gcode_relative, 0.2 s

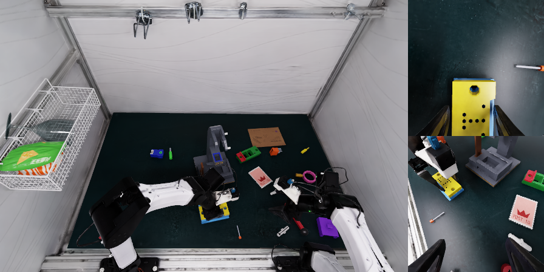R 193 -216 129, 36 67 -65, 85 -52 -6, 78. L 202 -10 37, 6 -43 -90, -98 -20 3, 59. Camera -121 56 877, 64 -1 -77, -1 -100 1

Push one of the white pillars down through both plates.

T1 G91 G1 X1.3 Y-4.0 Z2.1 A0.4 B3.6 C-3.2 S74.0
T2 G91 G1 X-5.0 Y13.9 Z16.0 A1.0 B1.1 C-0.2 S59.6
